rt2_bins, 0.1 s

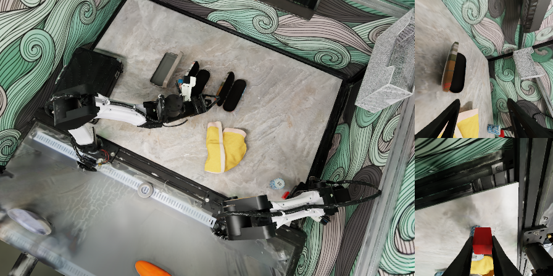R 138 -490 80, 1 5 -100, -97 26 0, 29. L 339 -77 147, 74 -62 -26, -3 -42 91, 75. Camera 6 -217 1010, 22 11 -97, 43 -90 0

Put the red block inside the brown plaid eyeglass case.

0 131 131 140 128 128 128 203 128 128 128 128 128 128 46
